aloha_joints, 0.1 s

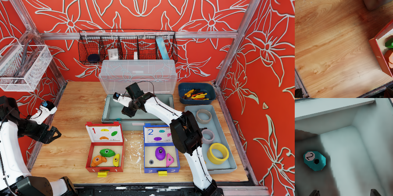R joints 39 125 106 -33 -12 -30, 428 74 121, 36 53 -77, 91 -36 18, 54. L joints 33 71 85 -90 21 55, 211 370 255, 38 -17 -91, -42 -91 -1, 96. Camera -132 -56 877, 64 1 -76, 0 -100 -1
[0.575, 1.240, 1.478, -1.565, 0.360, 0.966, 1.00, 0.680, 2.182, 1.856, -0.572, -0.202, -0.520, 0.57]

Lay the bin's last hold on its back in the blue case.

[0.575, 1.240, 1.478, -1.565, 0.360, 0.966, 1.00, 0.654, 2.237, 1.856, -0.449, -0.347, -0.615, 0.57]
